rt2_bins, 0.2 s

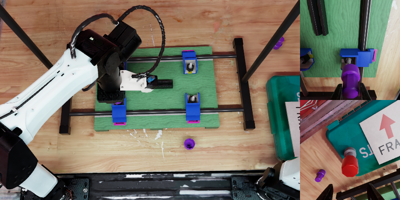R 299 -448 174, 0 0 -100, -86 51 0, 49. L 255 118 132, 0 1 -100, -100 -2 0, 21. Camera -7 3 846, 32 3 -95, -1 -100 -3

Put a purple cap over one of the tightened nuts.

0 128 128 128 128 128 128 120 128 128 125 128 128 128 228
